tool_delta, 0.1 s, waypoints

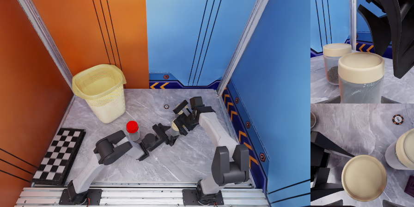R 176 772 448, -37 87 32, 68 1 74, 73. L 116 838 468, 80 -6 60, 60 -1 -80, 71. Camera 881, 0 77 64, 100 0 0

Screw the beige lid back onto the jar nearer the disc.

R505503501498502500500 L494499498502498500489
